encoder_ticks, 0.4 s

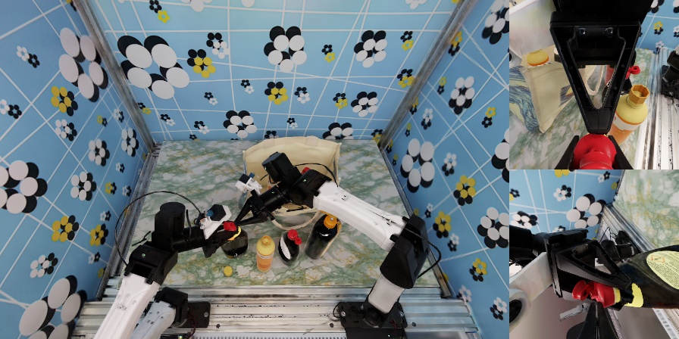R joints 47 101 93 -41 -60 45, 189 106 281, -40 83 -38, 16 -35 -92, 0. L joints -17 39 41 -34 43 23, 182 128 250, 39 -83 -39, -90 -43 1, 26. Camera -112 63 898, 62 0 -79, 0 -100 0
2584,3199,3105,1581,1368,2556,0,1851,2487,2514,1661,2539,2309,26

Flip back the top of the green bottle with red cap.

2638,3225,3139,1645,1415,2646,0,1843,2482,2511,1666,2529,2301,0
